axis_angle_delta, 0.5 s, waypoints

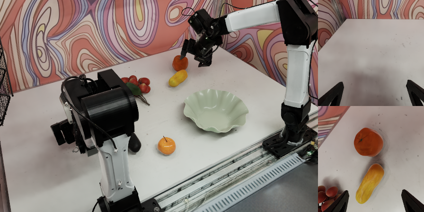R 458 -202 109, 56 3 -83, -52 -76 -39, 82. L 375 330 70, 89 18 -42, 19 -98 -3, 95. Camera -301 385 659, 66 -38 -64, -50 -87 1

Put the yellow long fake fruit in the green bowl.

right position: 0.4 4.1 -0.3; rotation: 0.14 0.70 -0.70 27.9; gripper: 7.8
left position: 0.0 0.0 0.0
